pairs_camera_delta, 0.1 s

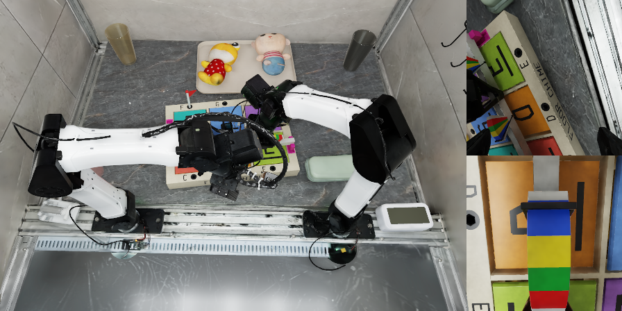R 57 -34 867, -28 45 85, -11 -89 44, 14. L 18 43 728, 32 21 92, -35 93 -9, 92. Camera 840, 1 -45 -89

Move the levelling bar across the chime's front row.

R: position x=+0 y=+4 z=+5 rotation rx=-0.3 ry=+0.0 rz=-0.2 grip=-14 | L: grip=+1
